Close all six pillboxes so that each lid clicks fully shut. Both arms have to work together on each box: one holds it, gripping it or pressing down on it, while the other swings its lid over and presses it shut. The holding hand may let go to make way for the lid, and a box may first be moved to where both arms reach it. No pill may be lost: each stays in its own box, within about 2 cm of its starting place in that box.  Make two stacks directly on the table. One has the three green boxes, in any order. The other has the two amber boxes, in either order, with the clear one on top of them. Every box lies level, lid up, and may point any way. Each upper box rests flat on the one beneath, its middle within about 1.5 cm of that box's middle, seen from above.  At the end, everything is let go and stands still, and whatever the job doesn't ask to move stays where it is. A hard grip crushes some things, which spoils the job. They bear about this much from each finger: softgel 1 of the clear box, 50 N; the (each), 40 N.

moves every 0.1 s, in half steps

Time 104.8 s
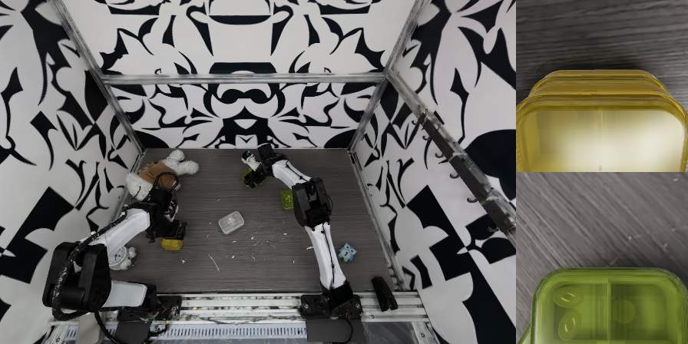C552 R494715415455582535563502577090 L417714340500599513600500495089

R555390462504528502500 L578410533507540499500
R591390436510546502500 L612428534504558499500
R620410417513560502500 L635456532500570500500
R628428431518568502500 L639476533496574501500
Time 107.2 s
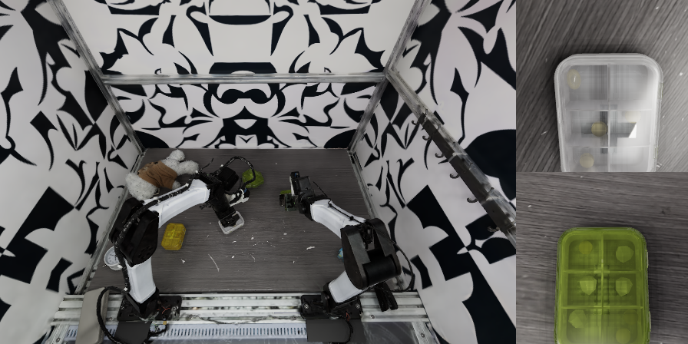C552 R539705377492581558599499515090 L471705357514599509554500416089

hold
R497512514 L503512500
R494522528 L508522500
R492542546 L513542502
R489558561 L514560498
R487560559 L507570496
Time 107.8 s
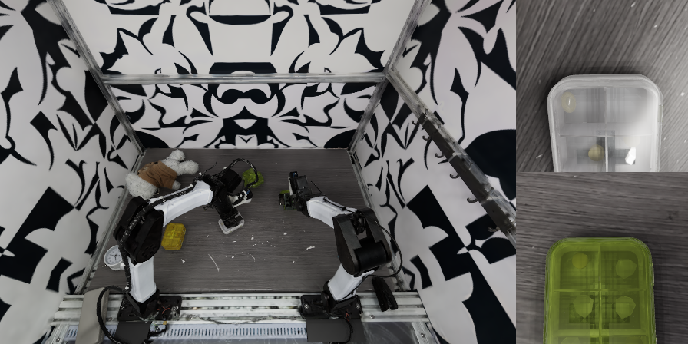C552 R538712382493582556599499514090 L474710358514598510552501415089

R487556553 L502574496
R489542541506498503500 L499560499
R489532532506498503500 L499550499
R489520524506498503500 L499536499
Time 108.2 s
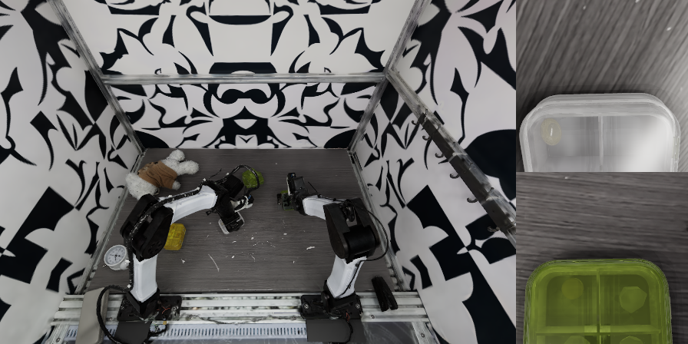C552 R538719386493582557599499513090 L475717358514599509552500415089

R491516517 L496528496
R494514511501498501495 L494522494497496503495
R494516506499498501495 L492518491496496501495
R494518503497498500493 L490516490494496503493
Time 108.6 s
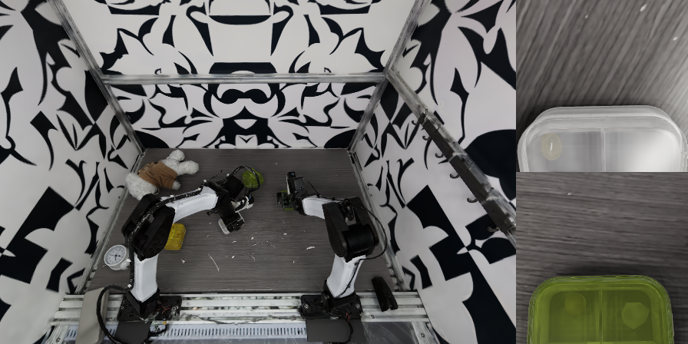C552 R537719388493580560599500513085 L476719359515598510552501415085

R496520501497498500493 L490514490496496501493
R496520501496498498493 L490514490496496504493
R497518500496498498493 L490514490496496504493
R497516500496498498493 L492508494497498503493
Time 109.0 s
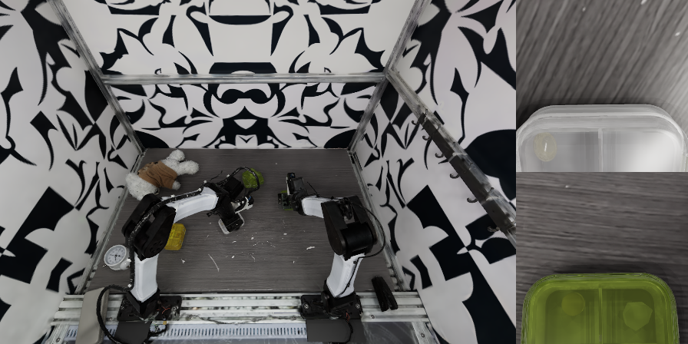C552 R537720388493581559599499513076 L475720358514599509553500415076

R496504501499498501493 L493506496499498501493
R496498504500498500493 L494504497499500501493
R497498503501498501493 L497500500500500500493
R497498503501498501495 L497500500500500500495
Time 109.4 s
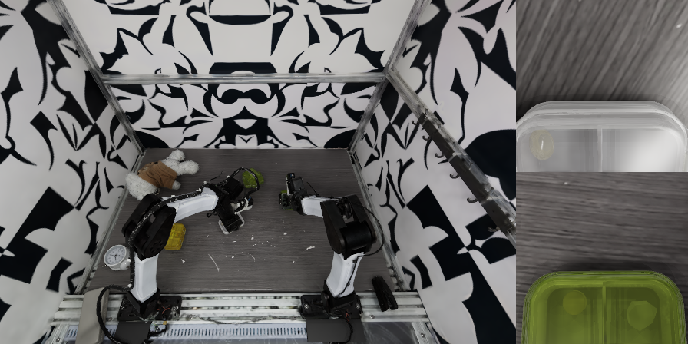C552 R537721388493581558599499513071 L475721358514599509553500415070

R497498500500498500495 L499500499500500500495
R497490500500498500506 L499492499500500500506
R499482501 L499484499
R500482500 L499484499
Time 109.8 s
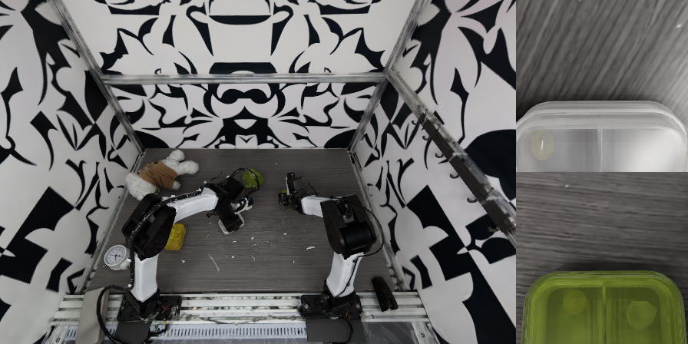C552 R537721388493581558599499513071 L475721358514599509553500415070

R500484500 L499484499
R500488497 L499486499
R500488497 L499486499
R499486499 L499484499
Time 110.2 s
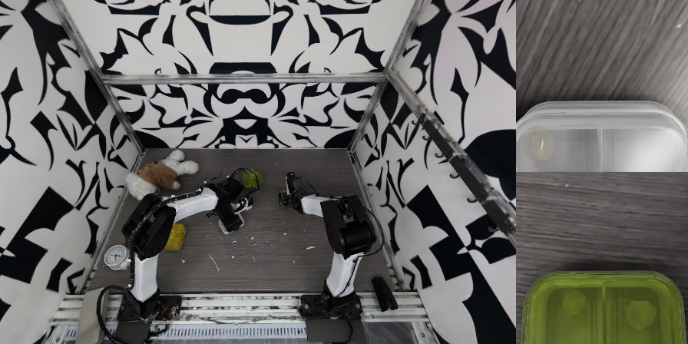C552 R537721388493582557599499513071 L475721358514599509553500416070

R499486499 L499484499
R500486500 L500486500
R500484503 L501486501
R500486503 L501486504
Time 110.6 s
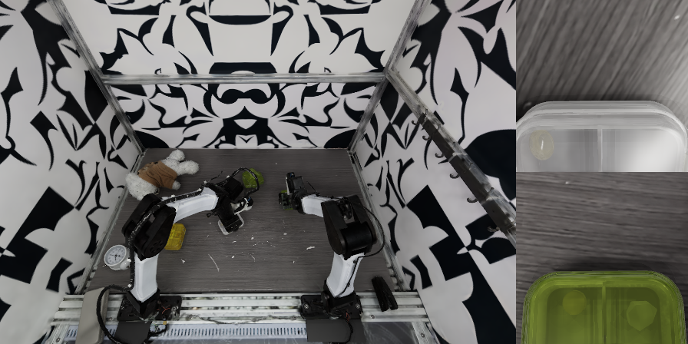C552 R537720388493582557599499514071 L474721357513599507554499416070

R497490503 L501488504
R499494501 L504488507
L507488507
L507490510506500497500
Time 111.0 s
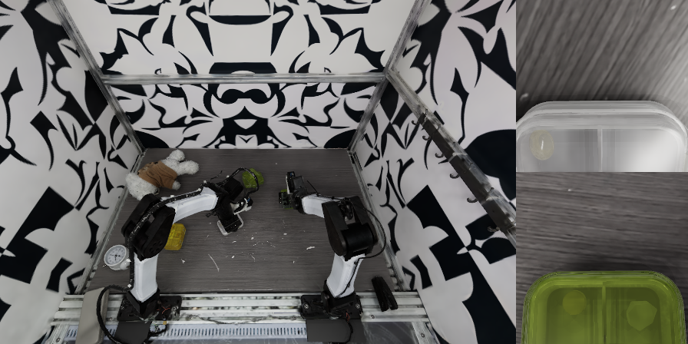C552 R537719388493581558599499514071 L474720356512599506554499416070

L507492510
L505494509
L504498507
L503500506
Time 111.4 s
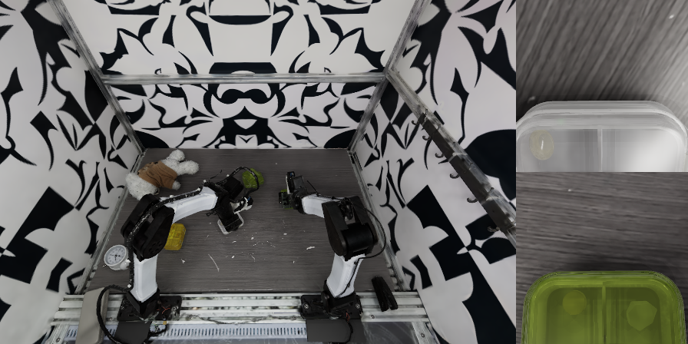C552 R537719388493581558599499514071 L474719357513599507554499416070

L503500506
L501500504
hold
hold
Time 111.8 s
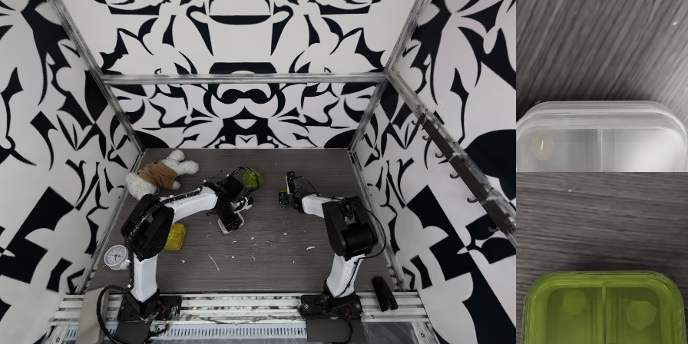C552 R537719388493581558599499514071 L474719357513599509554500416070

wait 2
R500486500 L499480499
R500472500 L497460497
R483444511500488500500 L455440482500480500500
R464426520500476500500 L412430462497460500500
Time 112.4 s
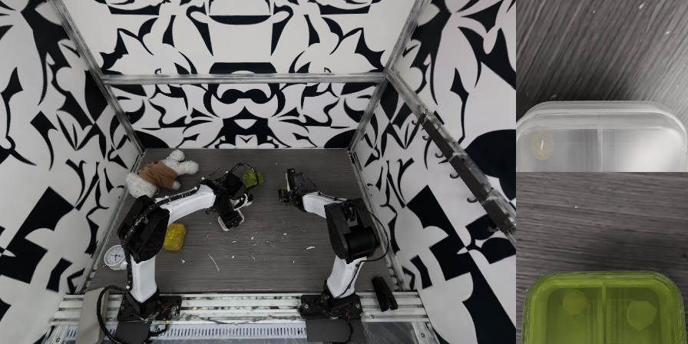C552 R536713390491580559599499516071 L474712358515598512557501418070

R435422534499458499500 L360440437494438503500
R417434535496442498500 L328458426490422504500
R397456531492430497500 L315480419487414507500
R387486530486422494500 L318488416486412505500
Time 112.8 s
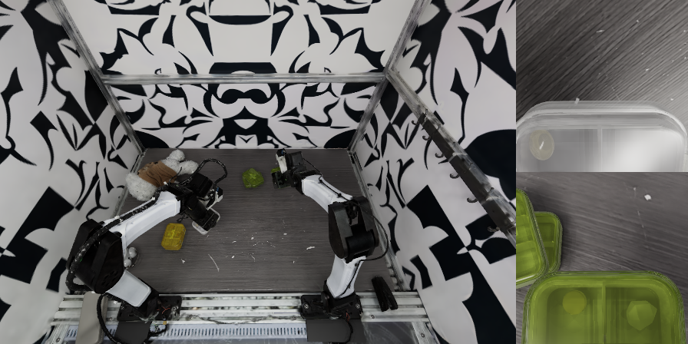C552 R524693401475575561592498540071 L449701349512598519583500445070

R392522520480422491500 L331494421486418505500
R401538512479426490500 L342498424487422504500
R418550501480436491500 L373506433486438505500
R432554495482446492500 L400512438484450504500
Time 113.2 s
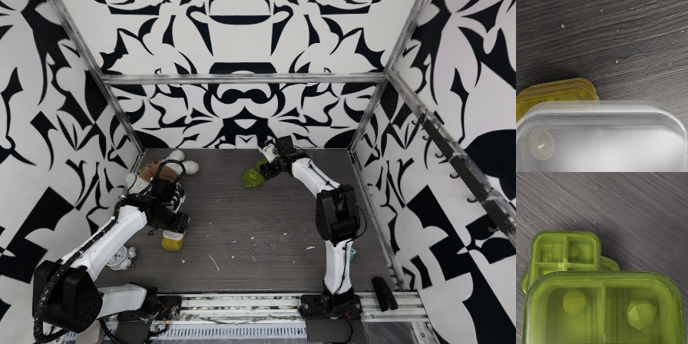C552 R509690409459577549574496567071 L424696341504597523598500482070

R455562485483462494500 L436518450484468504500
R472566482483474497500 L459522459486480502500
R484562480483484497500 L478524468486490502500
R488554484487490498500 L487522474486494502500
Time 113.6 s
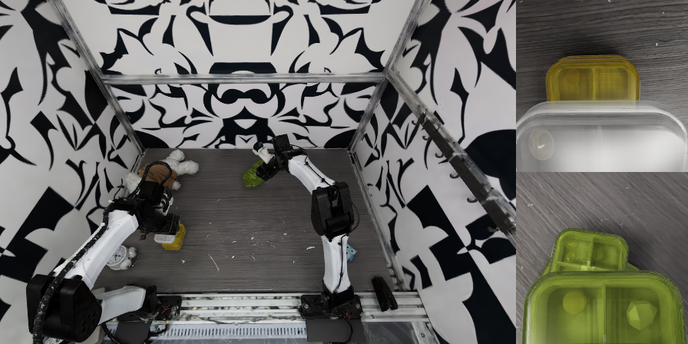C552 R506693408455579542566497575071 L418696338502598522600500493070

R489546488489494500500 L491522479487498501500
R490544490489494500500 L492522480487498501500
R490544490489494500500 L493522481489498503500
R490544490489496500500 L496522482489500503500
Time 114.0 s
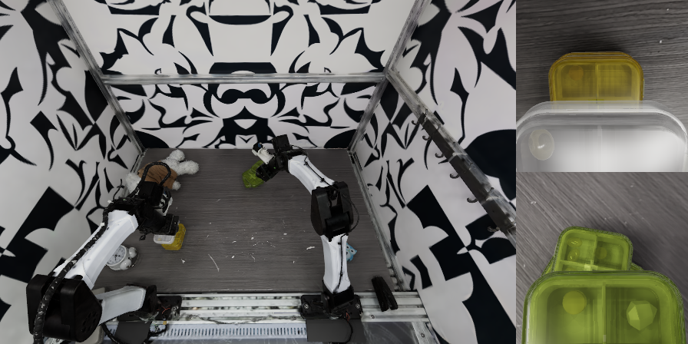C552 R506693408455579541565498576071 L418696338501598521600500494070

R492540491490496498500 L496520482490500501500
R493528493493498498500 L496516487491500503500
R496512496 L497510494
L499504499
